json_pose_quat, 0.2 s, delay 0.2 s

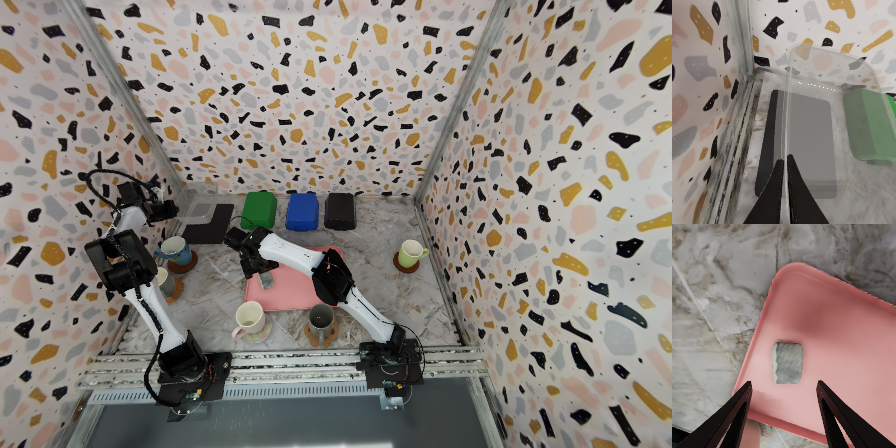R 288 130 81, 21 12 -97, 38 -92 -3, 68. L 547 486 138, 73 -12 -68, 6 -97 24, 5. Camera -180 -62 891, 64 -9 -76, -8 -100 5
{"right": {"position": [0.288, 0.130, 0.081], "rotation": [0.037, -0.974, -0.193, -0.113], "gripper": 0.068}, "left": {"position": [0.547, 0.486, 0.138], "rotation": [0.100, 0.913, 0.075, 0.389], "gripper": 0.005}}

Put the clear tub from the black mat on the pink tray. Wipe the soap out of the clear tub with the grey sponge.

{"right": {"position": [0.285, 0.129, 0.072], "rotation": [0.016, -0.975, -0.201, -0.095], "gripper": 0.069}, "left": {"gripper": 0.000}}
